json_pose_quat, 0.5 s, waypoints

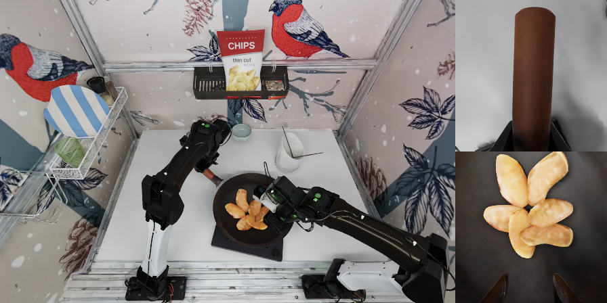R 187 -94 159, 25 29 -92, 75 -66 0, 45. L 392 162 182, 20 29 -94, 80 -60 -2, 31. Camera -119 51 884, 64 0 -77, -1 -100 -1
{"right": {"position": [0.187, -0.094, 0.159], "rotation": [0.083, -0.893, -0.404, -0.179], "gripper": 0.045}, "left": {"position": [0.392, 0.162, 0.182], "rotation": [0.087, -0.882, -0.437, -0.155], "gripper": 0.031}}

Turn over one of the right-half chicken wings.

{"right": {"position": [0.212, -0.082, 0.149], "rotation": [0.019, -0.776, -0.613, -0.148], "gripper": 0.064}, "left": {"position": [0.391, 0.162, 0.182], "rotation": [0.090, -0.880, -0.440, -0.155], "gripper": 0.025}}
